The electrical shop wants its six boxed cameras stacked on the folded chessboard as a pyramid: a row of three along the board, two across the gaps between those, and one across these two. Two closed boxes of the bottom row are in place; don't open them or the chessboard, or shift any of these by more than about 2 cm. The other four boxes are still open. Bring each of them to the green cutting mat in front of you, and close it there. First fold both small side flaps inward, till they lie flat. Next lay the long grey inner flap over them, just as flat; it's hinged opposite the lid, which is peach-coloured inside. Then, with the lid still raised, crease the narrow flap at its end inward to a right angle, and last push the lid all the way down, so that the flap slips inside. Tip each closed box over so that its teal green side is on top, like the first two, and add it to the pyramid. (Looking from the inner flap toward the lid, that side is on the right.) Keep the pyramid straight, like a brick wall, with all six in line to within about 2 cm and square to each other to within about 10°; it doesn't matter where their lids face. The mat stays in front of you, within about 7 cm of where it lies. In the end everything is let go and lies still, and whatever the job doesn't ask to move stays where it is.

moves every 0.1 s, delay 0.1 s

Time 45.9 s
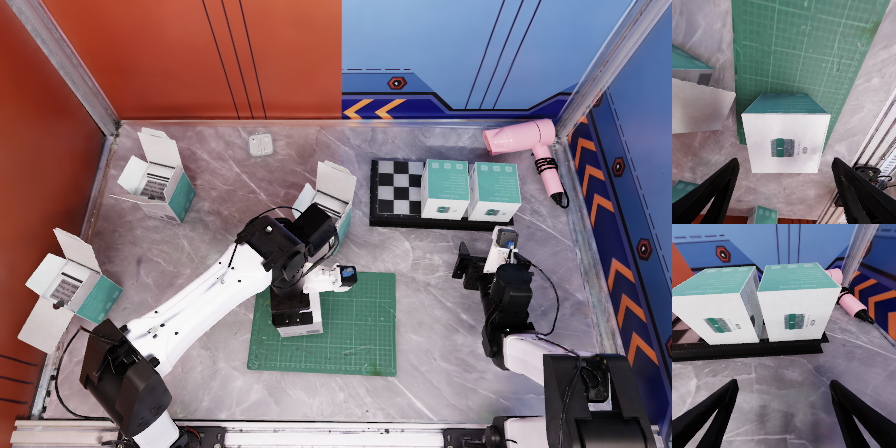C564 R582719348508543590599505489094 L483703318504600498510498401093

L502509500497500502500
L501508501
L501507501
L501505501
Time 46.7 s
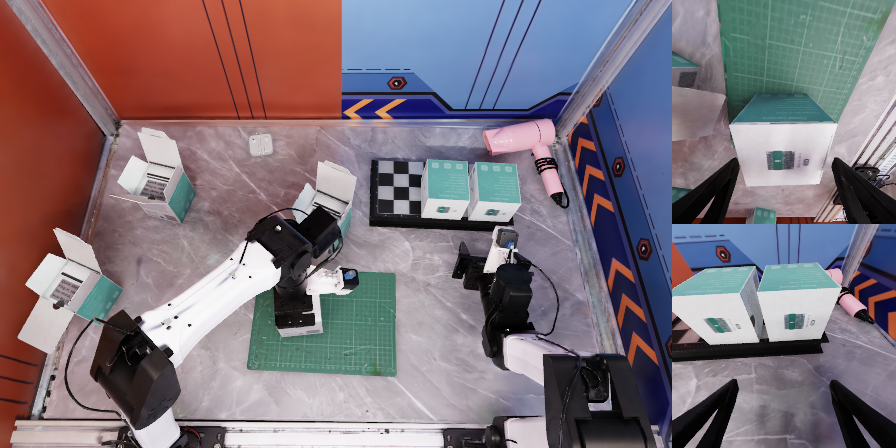C564 R582719348508543590599505489094 L483707318501600494511494401093

L506517510505501499500
L503522505508502499500
L499519499505502500500
L498508498504501500500
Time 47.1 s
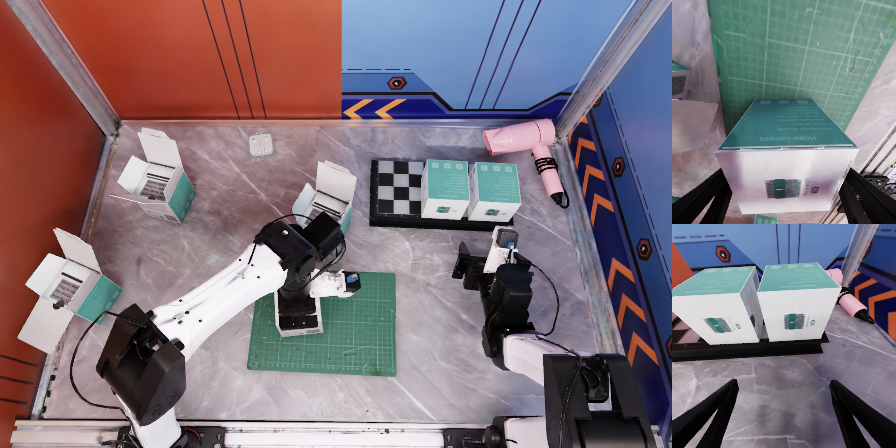C564 R582719348508543590599505489094 L483716317498600494509494401093

L501495503504500498500
L500493503504500498500
L500493502503500499482
L500493502503500499482
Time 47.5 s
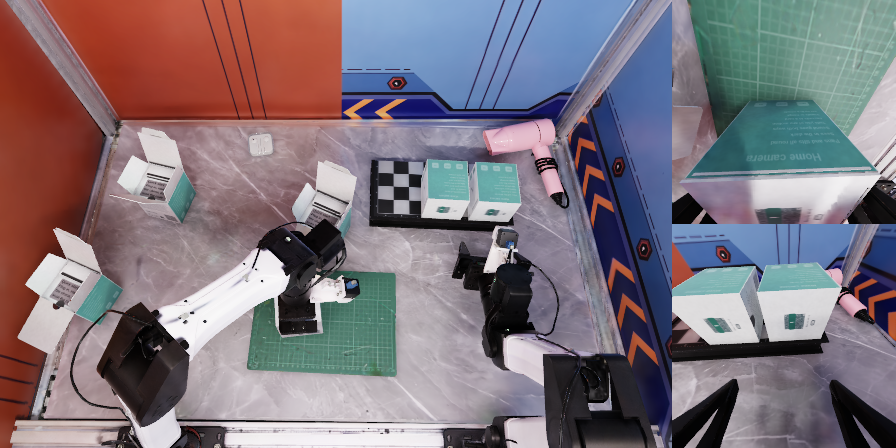C564 R582719348508543590599505489094 L484717317499600495509495401084

L499492501503500499489
L499492501503500499494
L495491497501500501494
L492490494499500502494
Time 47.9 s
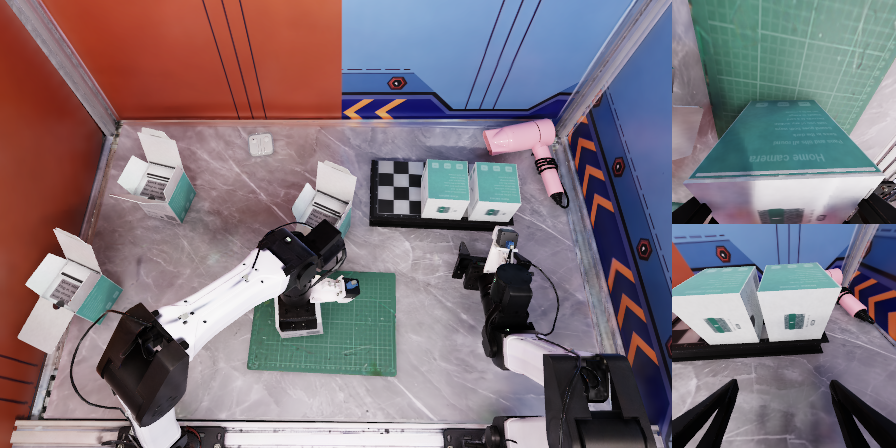C564 R582719348508543590599505489094 L483716317498600496509496401081

L497477498501500500504
L502464503503500498500
L504465506504500497500
L504472506504500496500
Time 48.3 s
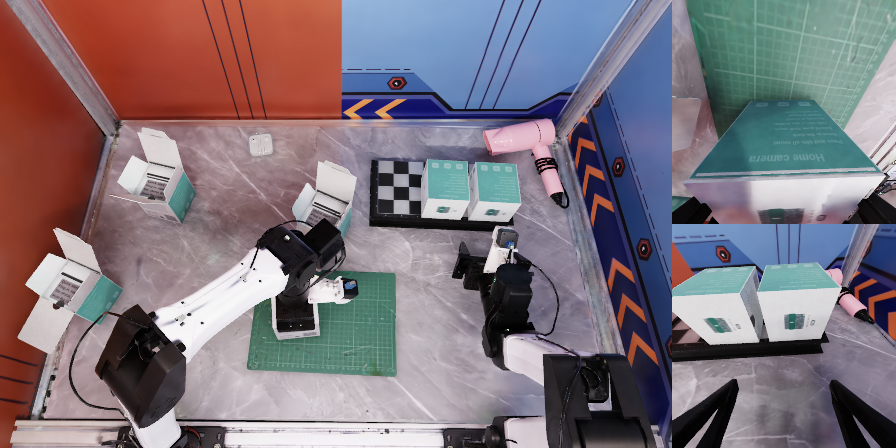C564 R582719348508543590599505489094 L483711318498600496509496401081

L500484501
L498490499
L499491500
L500492501
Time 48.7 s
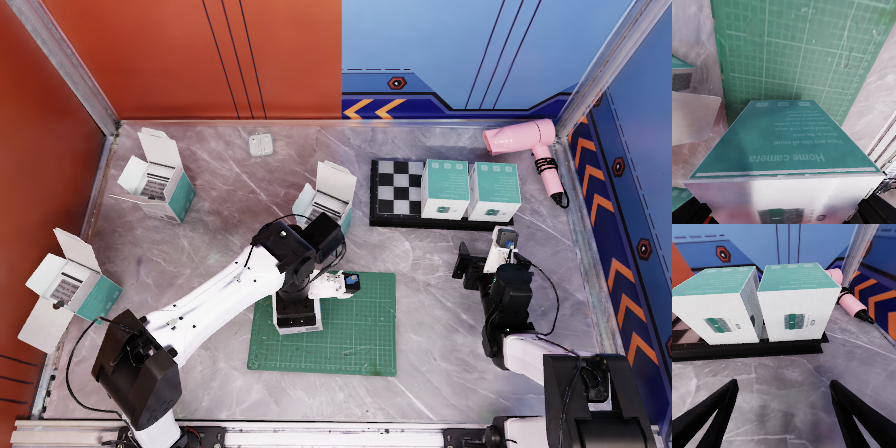C564 R582719348508543590599505489094 L483709317499600496509496400081

L501492502
L502492503
L502494502
L501497501
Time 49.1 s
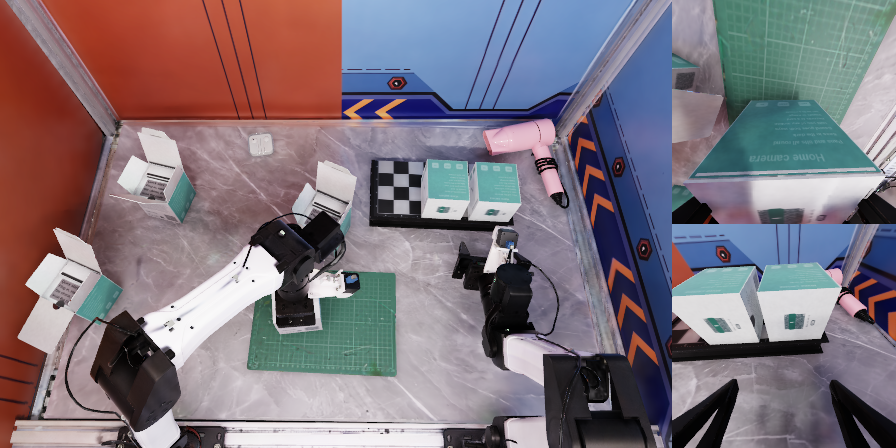C564 R582719348508543590599505489094 L484707318500600498509498400081

hold
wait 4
L506498503503497497500
L512495507507493494500
L517492510510489491500
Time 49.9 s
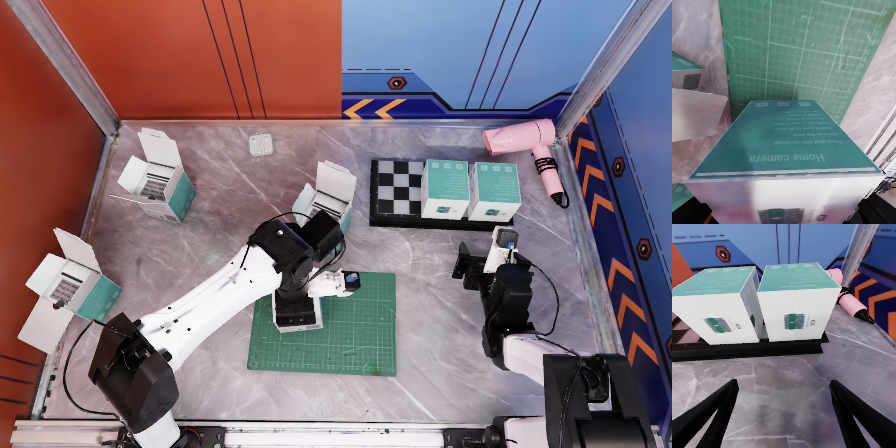C564 R582719348508543590599505489094 L484707318501600499511499401081

L520490512513487488500
L521488511514485487500
L522486511516483485500
L524484512517482484500
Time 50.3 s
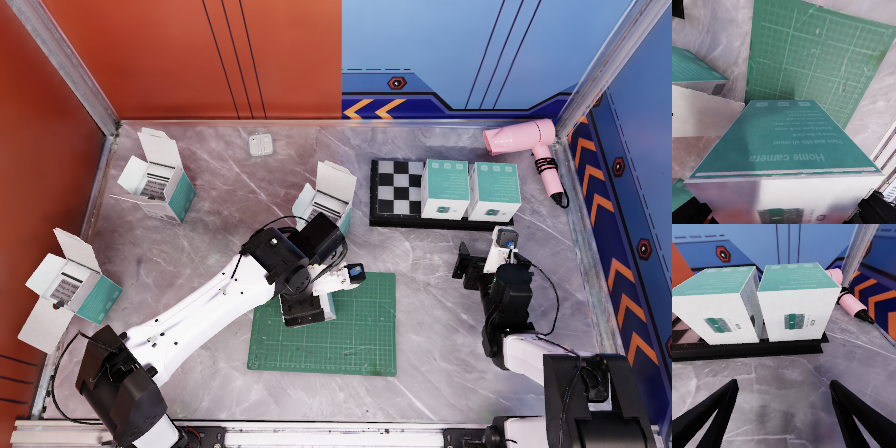C564 R582719348508543590599505489094 L489703319512599510522507403081

L526481515519482483500
L528480518520482482500
L528481520521481481500
L529482522521481480500
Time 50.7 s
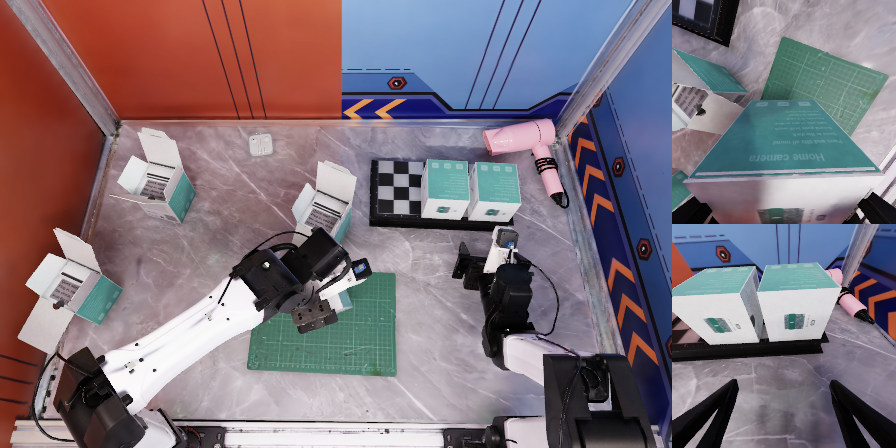C564 R582719348508543590599505489094 L495698319523594527536517408081

L530481524522481479500
L531481526523481478500
L532480528523480477500
L532480529524480475500
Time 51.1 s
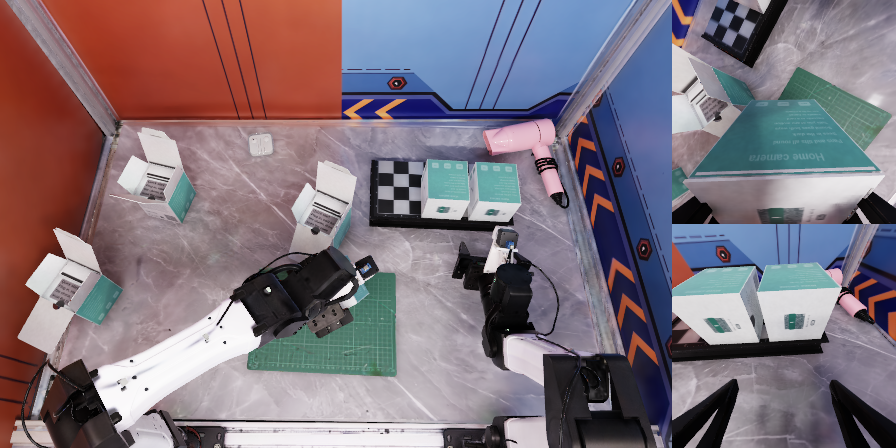C564 R582719348508543590599505489094 L501697320530585543550525417081

L533480530524480474500
L532482531525480473500
L533481532525480473500
L532484533526479472500
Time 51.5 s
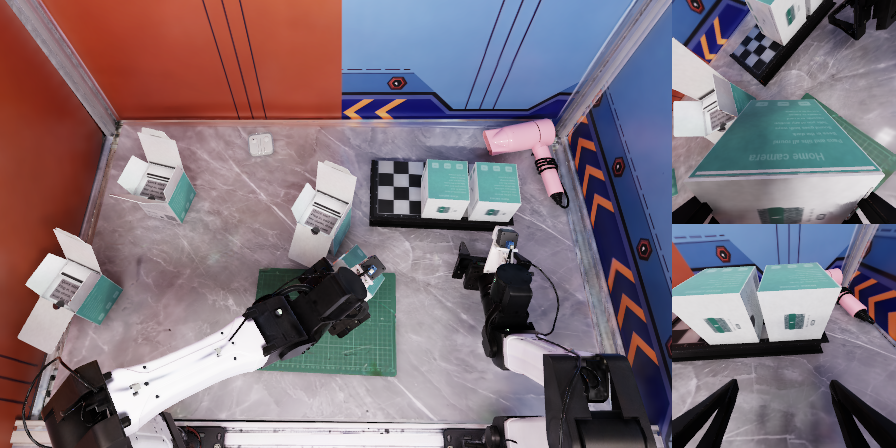C564 R582719348508543590599505489094 L508698323536571560565528429081

L532488534525479473500
L529494533524479474500
L526495533523479475500
L522491532523479474500
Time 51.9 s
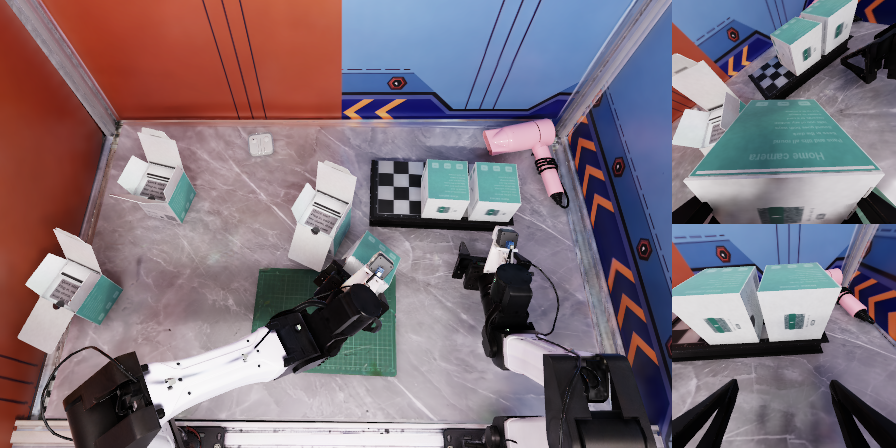C564 R582719348508543590599505489094 L516701329536554576578528443081

L520488532523479474500
L517487531523479473500
L515487530523479474500
L514486530523480474500
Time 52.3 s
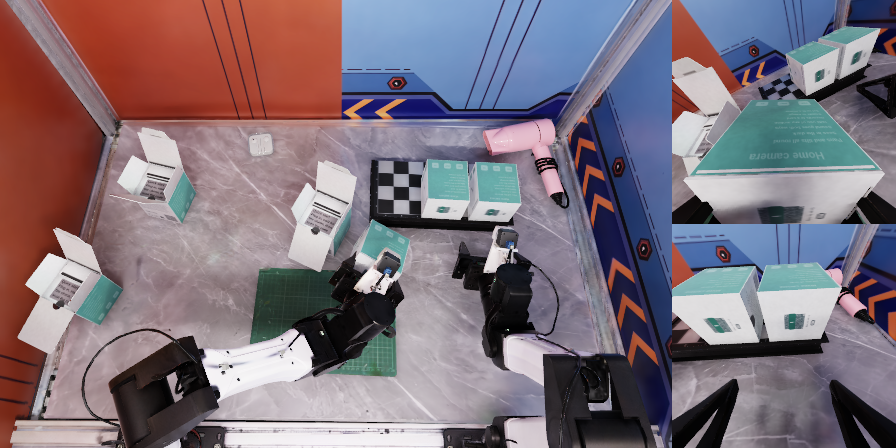C564 R582719348508543590599505489094 L522705336531537588588524459081

L514482529523480473500
L513478530524480472500
L511477529523480473500
L505478521519484478500
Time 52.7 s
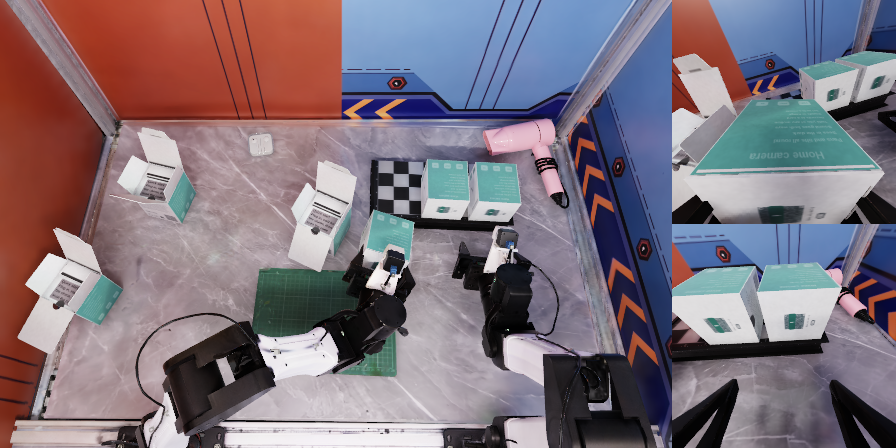C564 R582719348508543590599505489094 L528707344522518596596515476081

L501484515514488482500
L499489510511491486500
L502494509509492488500
L503499508507494491500
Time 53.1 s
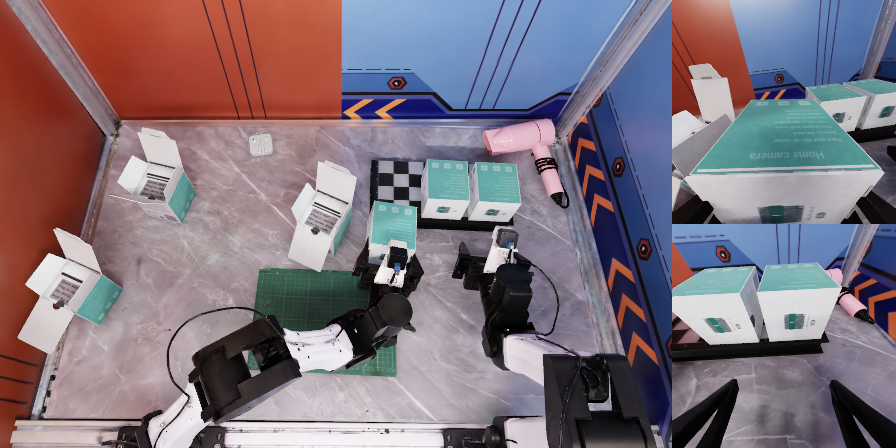C564 R582719348508543590599505489094 L530705347516508598598508483081

L502502507506494492500
L501502506506495492500
L502503507506495492500
L501503506506495493500
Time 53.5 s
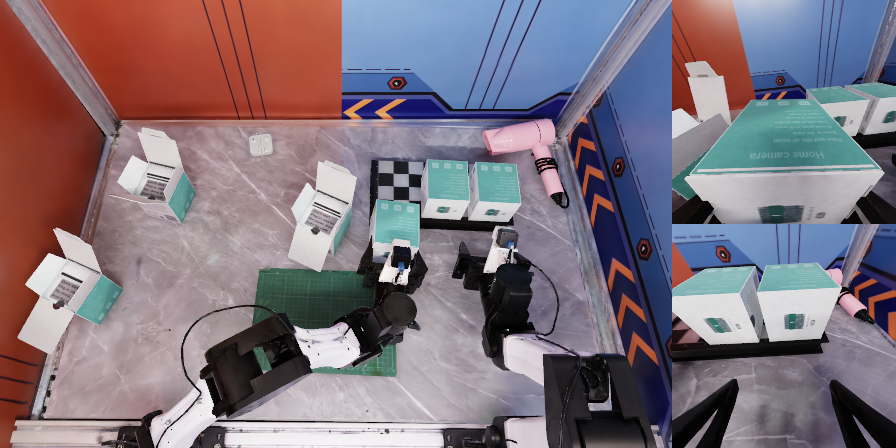C564 R582719348508543590599505489094 L532707348514506599599507486081

L500502505505496493500
L498500504504496493500
L497498503504497493500
L497497503504497493500
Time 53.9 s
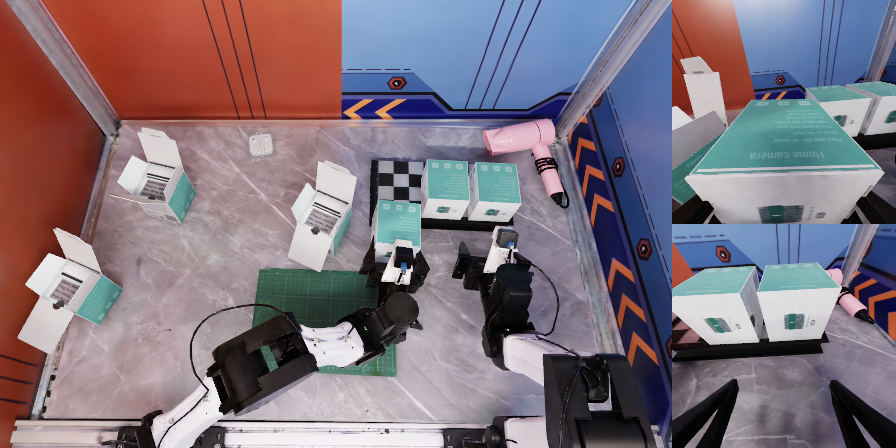C564 R582719348508543590599505489094 L532708349513505599599507486081

L497498503504497493500
L497498502504497493500
L497498502504497494500
L497497502503498495500
L498494501503499495500
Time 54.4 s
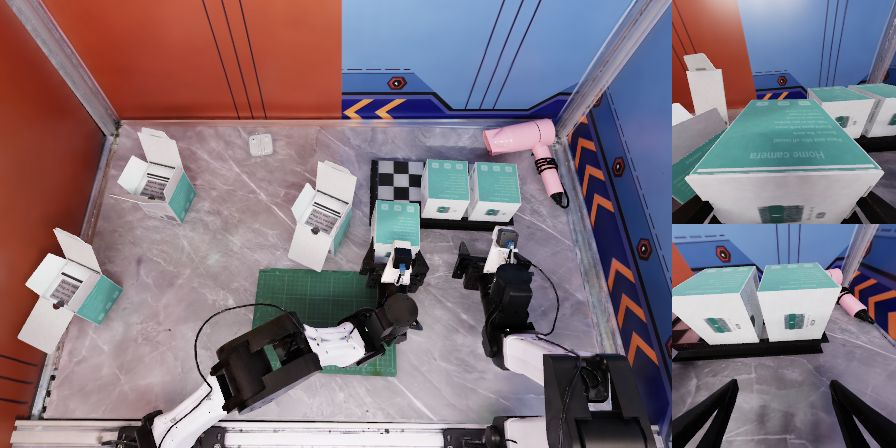C564 R582719348508543590599505489094 L532709349511503599599505489081

L499492501502499496500
L500494501502500497500
L500498501
hold
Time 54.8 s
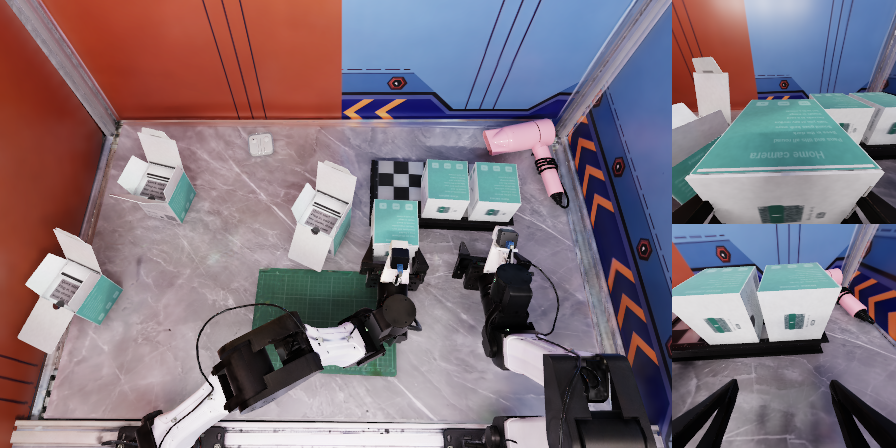C564 R582719348508543590599505489094 L532707349510500599599501490081

L500502501
L500503501
L500503500
L501503500
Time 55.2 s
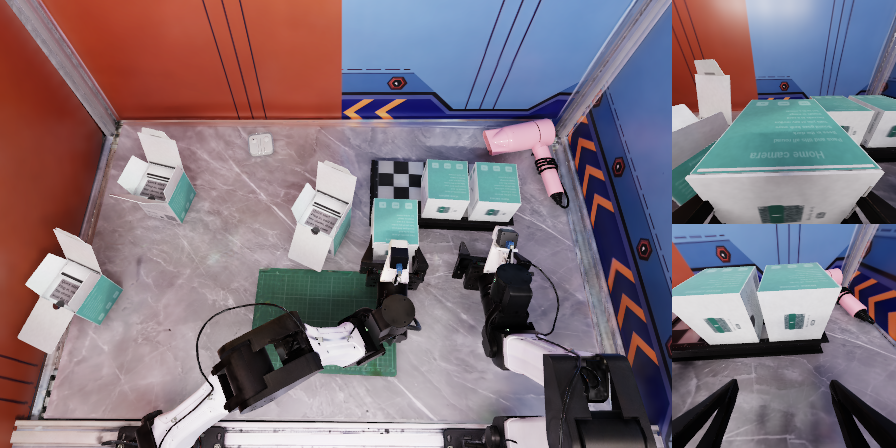C564 R582719348508543590599505489094 L531707350510500599599500490081

L501503500
L501503499
L509507511498503504500
L517512523496506506500
L516511534496506505500
L511509538497504504500
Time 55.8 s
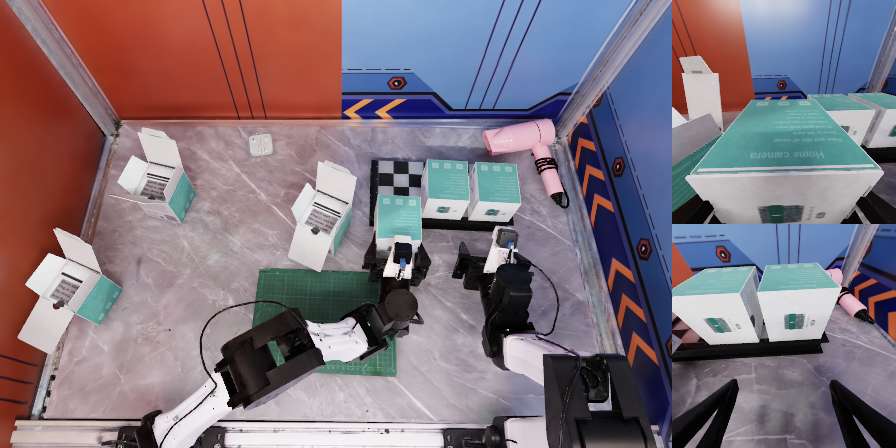C564 R582719348508543590599505489094 L535709355514502599599503486081

L506507538498503503500
L506505537498502502500
L507504536
L507502536
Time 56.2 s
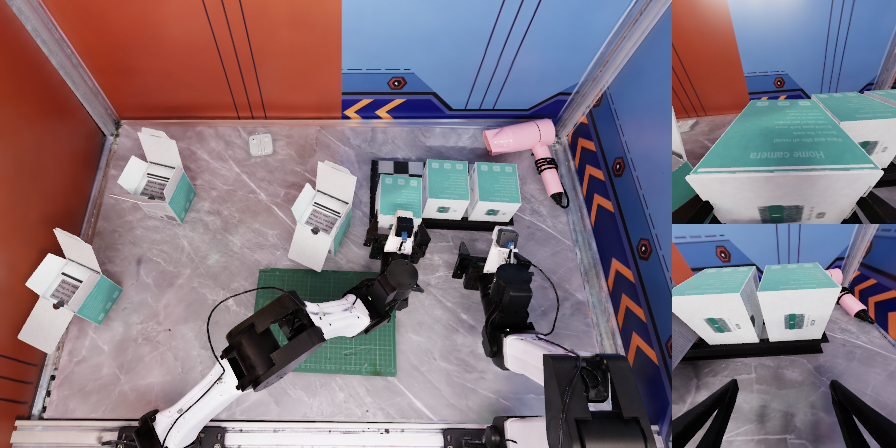C564 R582719348508543590599505489094 L535711369513504599599505487081

L506500534500501499500
L504499532501500498500
L502499521502500497500
L502500512502500496500
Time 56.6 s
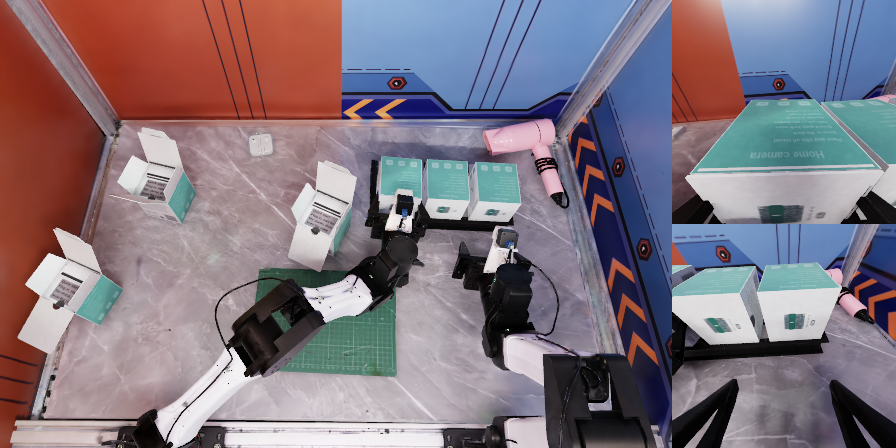C564 R582719348508543590599505489094 L536712380513503599599503487081

L503502503502500497500
L504501500502501497500
L504501499502501497500
L503504499
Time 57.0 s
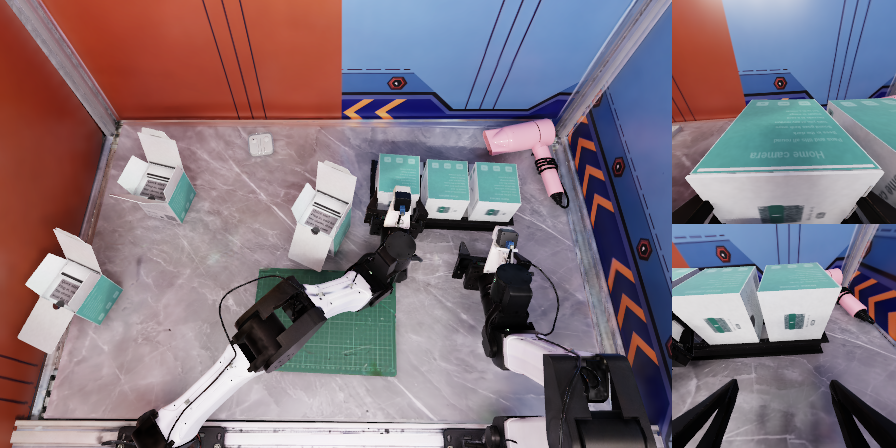C564 R582719348508543590599505489094 L536713381513502599599503487081

L503507499
L503510499500500499500
L501509499499499500514
L500509498499498500513
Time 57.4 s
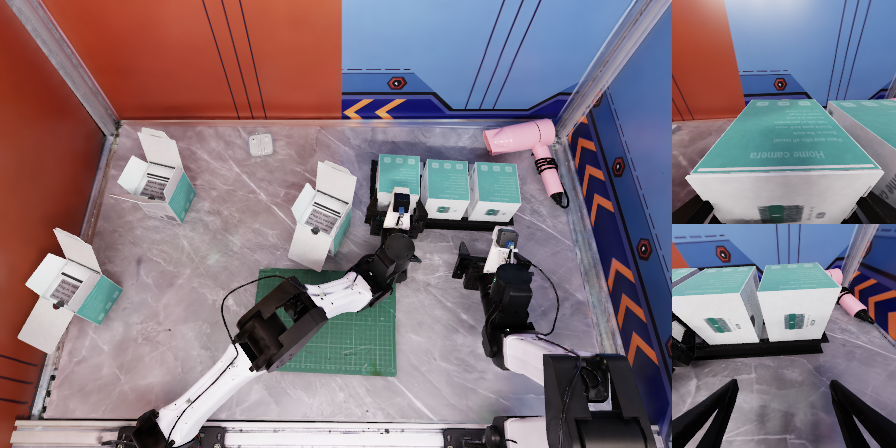C564 R582719348508543590599505489094 L536714381513500599599501487084

L501508490498500502509
L502509482496501504500
L501511476495502506500
L500505472494503507500
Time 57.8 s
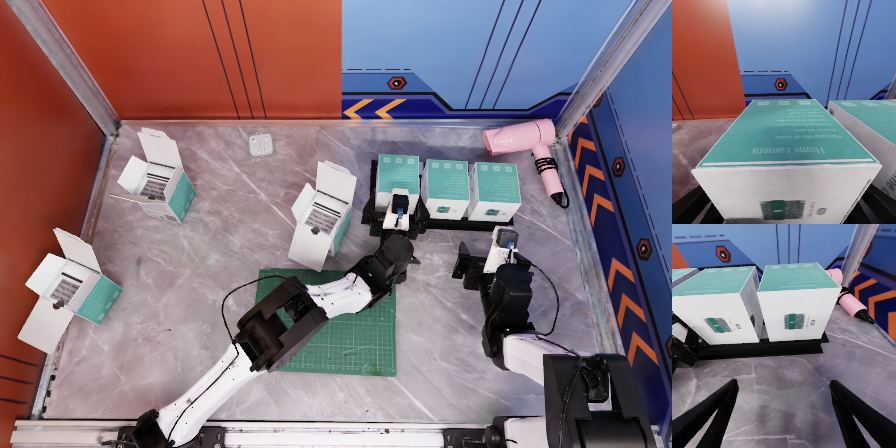C564 R582719348508543590599505489094 L535718378513503599599503487093

L502490472496503504500
L501485473496503504500
L501486481498502503500
L500488483498502503500
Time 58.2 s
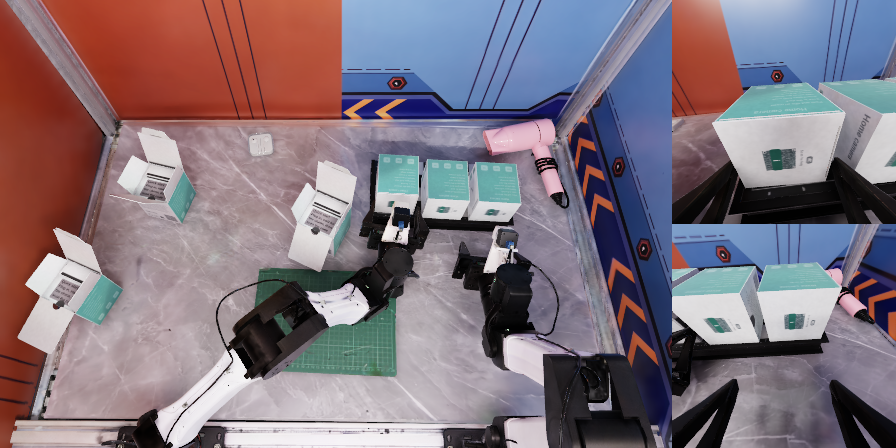C564 R582719348508543590599505489094 L535716372516505599599505484093

L500491484497502503500
L499491482497502503500
L501488482498502503500
L502487483498502502500
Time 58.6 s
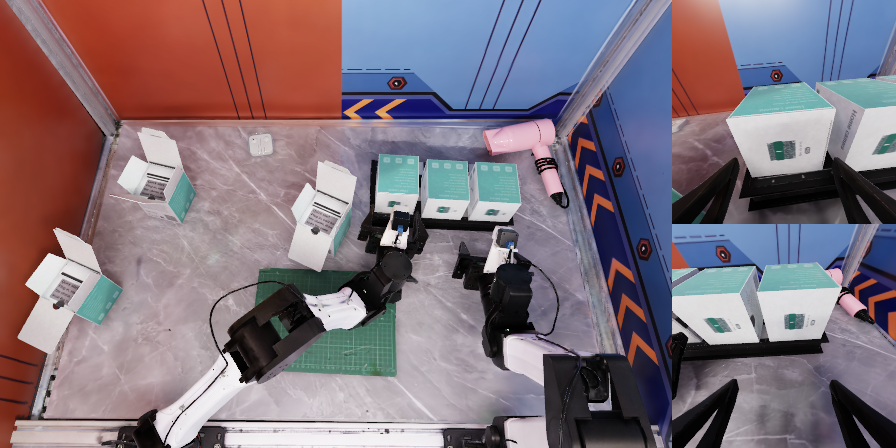C564 R582719348508543590599505489094 L534715369517506598598507482093

L502489484498502502500
L500491485498502503500
L500492486498501503500
L500493488498501503500
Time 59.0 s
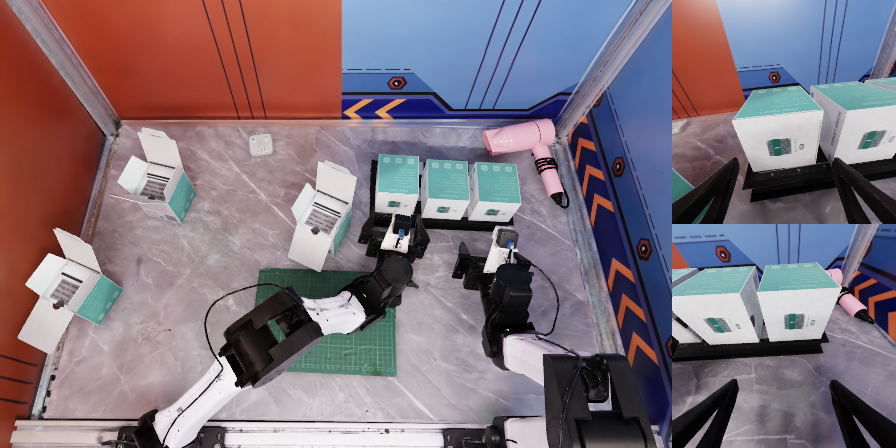C564 R582719348508543590599505489094 L535714367519507598598507481093

L501493490
L500494491
L500495492
L500495492
L500494492
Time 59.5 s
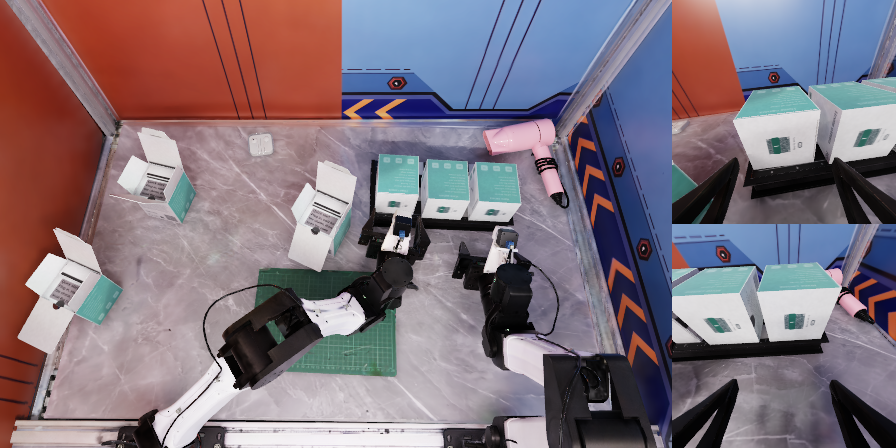C564 R582719348508543590599505489094 L535713366519507598598508480093

L500495494
L500497496
L498502499
L498505500
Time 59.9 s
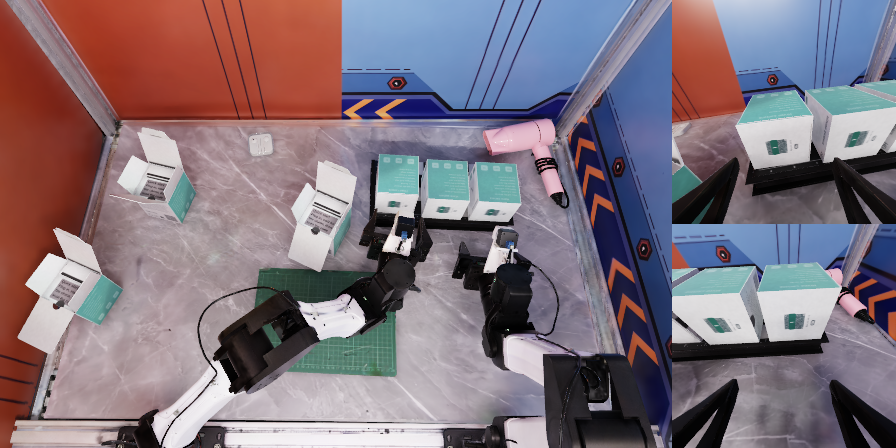C564 R582719348508543590599505489094 L535711364520508598598508480093

L498505500
L499502501
hold
hold
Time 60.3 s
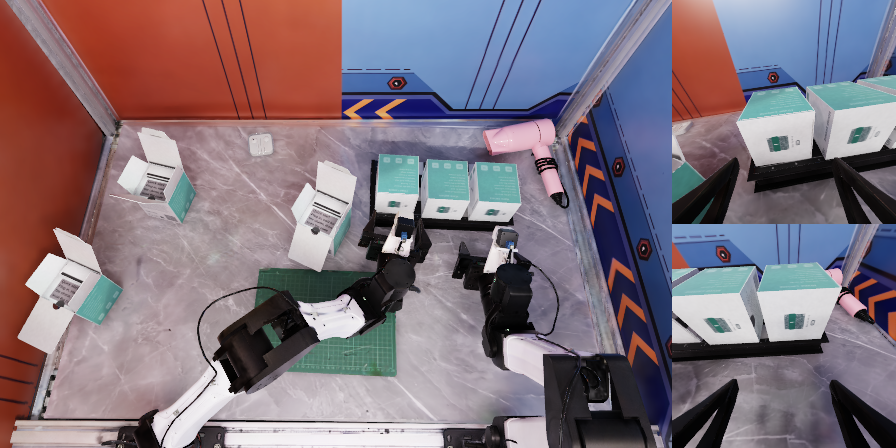C564 R582719348508543590599505489094 L535711364519509598598509480093

hold
L491501490500497498500
L482500480500493497500
L474498472500490496500
L474489469501488492500
L474483470503487490500
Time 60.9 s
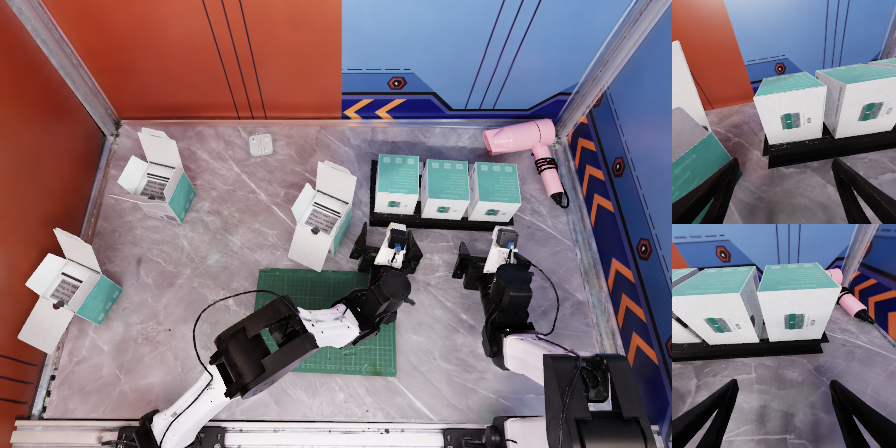C564 R582719348508543590599505489094 L528715356512512599598513486093

L471484472503486489500
L469488472502486490500
L467492472502485491500
L467492472501486491500
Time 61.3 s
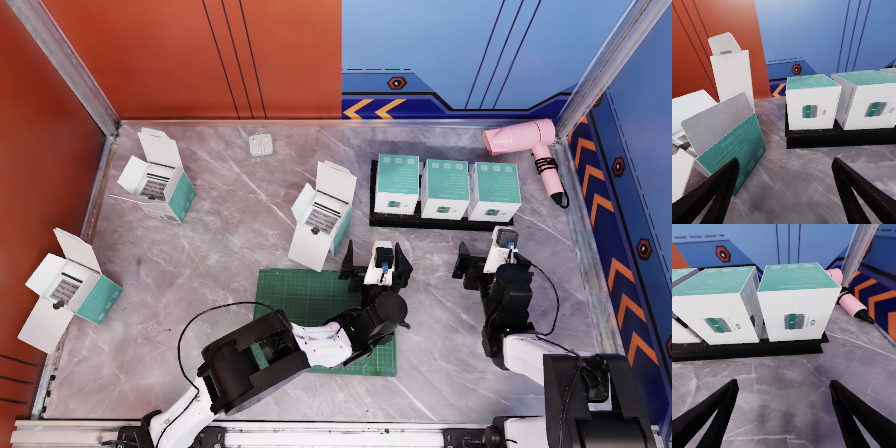C564 R582719348508543590599505489094 L519712347501510599600508498093

L466494473501486492500
L464495474501486493500
L463497476501486494500
L461498477500487495500
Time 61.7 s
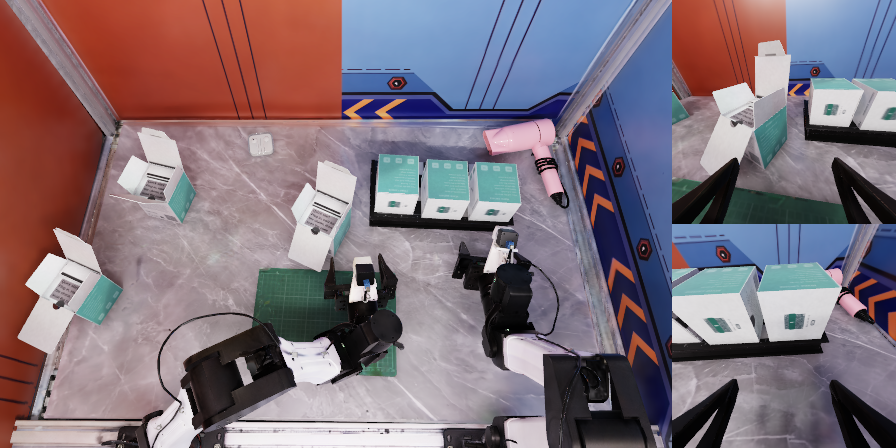C564 R582719348508543590599505489094 L510710339490510599600502510093

L460499478500488495500
R488501494495505500500 L458499479500488496500
R475502488491511500500 L458500480500489497500
R464495488491511501500 L459502483500490498500
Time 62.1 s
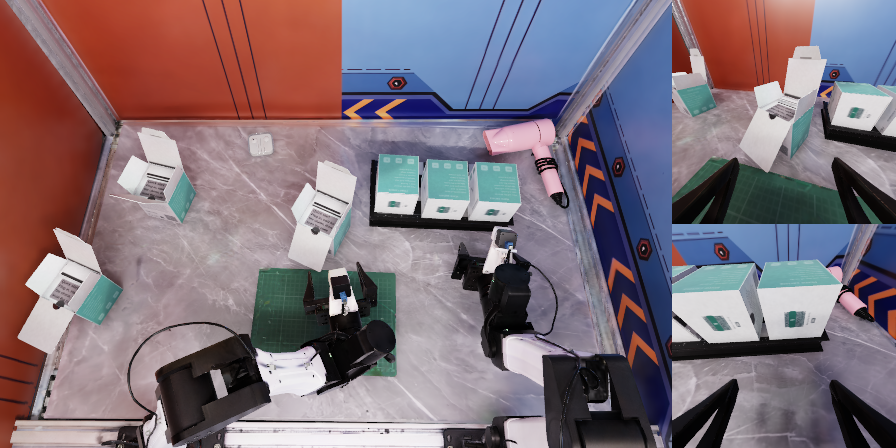C564 R578720347508546588599504489094 L498708333481511598598498520093

R467488491493511501500 L460503486500491499500
R480489493494512500500 L465504489500492500500
R479492491494512500500 L465503490500492500500
R475492491494510499500 L465502489500493500500
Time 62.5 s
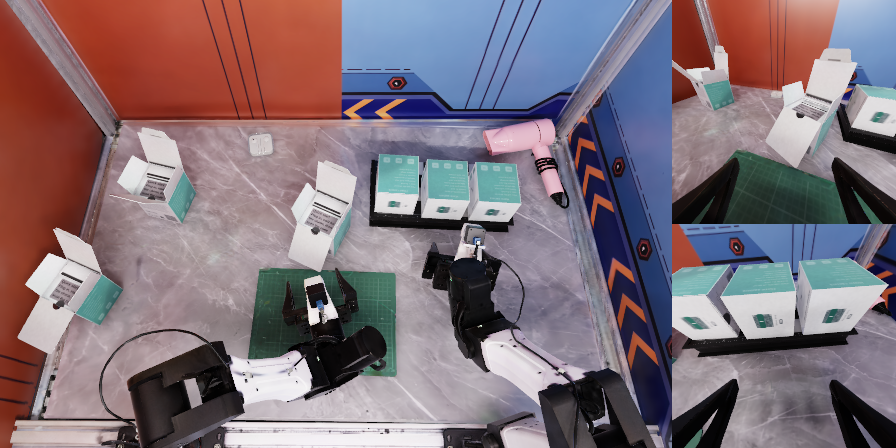C564 R564715346511550586599505485094 L489708329475512596597495526093

R475490491496509500500 L466501490500493501500
R474488492496509500500 L464500491501493501500
R474490491496510500500 L463499493501493501500
R475493491495509499500 L463499494501493502500
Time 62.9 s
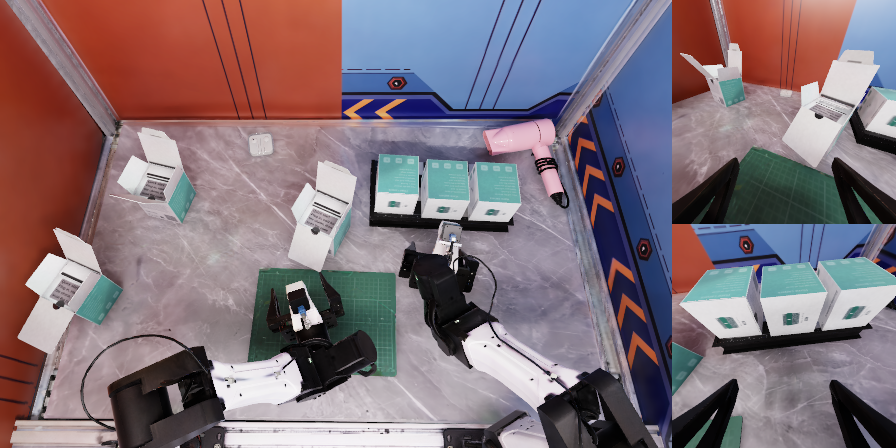C564 R552710345512552584598506482094 L480707326471514595595493530093

R474497489494509499500 L464497495501493502500
R475501487493510498500 L464497495501493502500
R477500487494509498500 L466498495501494502500
R475501486494509498500 L465498495501494502500
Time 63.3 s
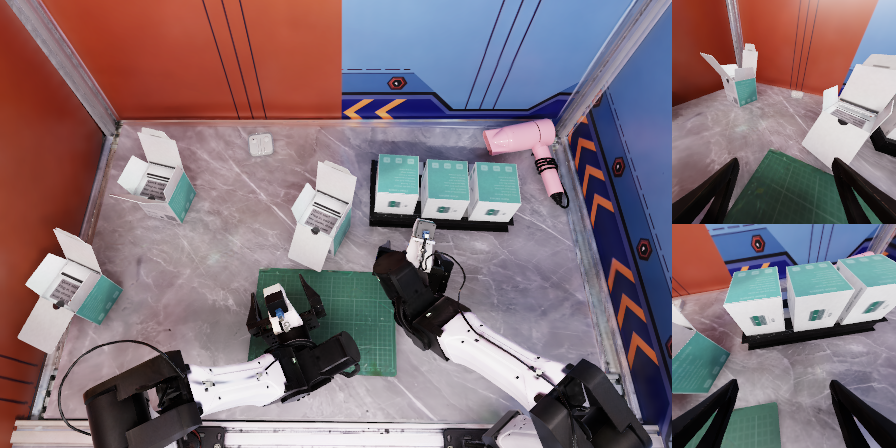C564 R538708343513556582598508479094 L471707325467515593593492535093

R475502484494510497500 L465497495501494502500
R476502485494509497500 L468497496501495502500
R475502487494508497500 L467497496500495502500
R476502489493509496500 L467498496500495502500
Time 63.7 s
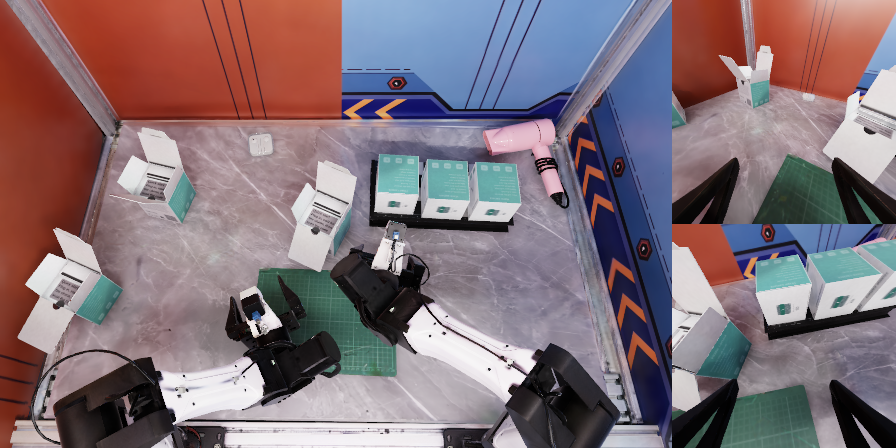C564 R526707340514561578597509475094 L461706323463514592592491538093

R477502491494508496500 L471498497500495502500
R474501493494507495500 L471499498499495502500
R475501495493507494500 L470500498499495502500
R477499498494507494500 L471501498498496503500
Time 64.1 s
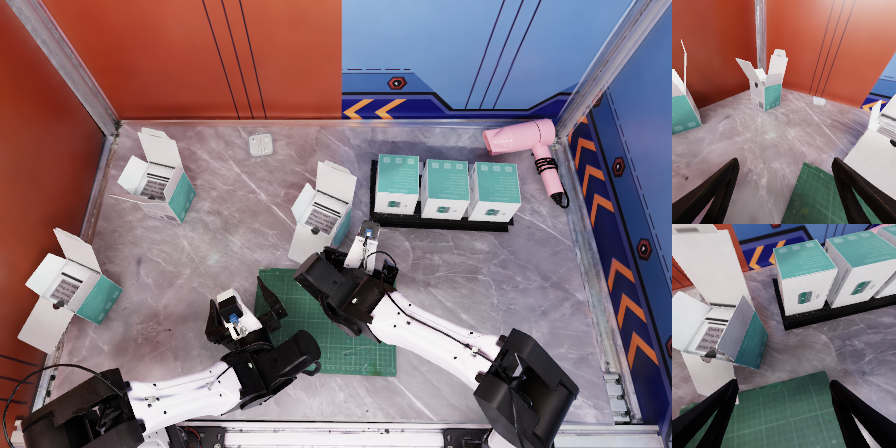C564 R513707340516566574595509471094 L451704322458514590590489543093

R477499500494507493500 L471501497498496502500
R477500501493507492500 L472501498498496502500
R481501501493506492500 L475502498498496501500
R481501502493505493500 L476502499497496501500
